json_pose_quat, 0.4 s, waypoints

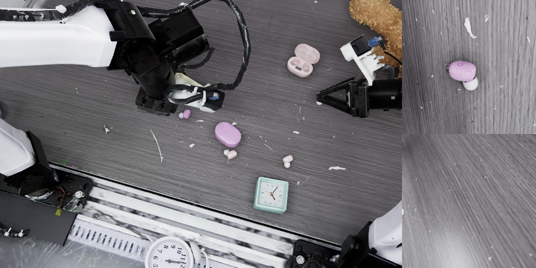R 329 -205 61, 1 87 -50, 76 -33 -56, 19. L 216 96 87, 18 -8 -98, -98 3 -18, 34. Camera -96 -56 703, 38 11 -92, 28 -96 0
{"right": {"position": [0.329, -0.205, 0.061], "rotation": [0.453, -0.788, -0.358, -0.214], "gripper": 0.019}, "left": {"position": [0.216, 0.096, 0.087], "rotation": [0.035, -0.690, 0.717, -0.093], "gripper": 0.034}}

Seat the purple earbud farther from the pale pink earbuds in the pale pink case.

{"right": {"position": [0.380, -0.236, 0.059], "rotation": [0.377, -0.662, -0.468, -0.448], "gripper": 0.016}, "left": {"position": [0.216, 0.095, 0.084], "rotation": [0.035, -0.688, 0.719, -0.090], "gripper": 0.033}}
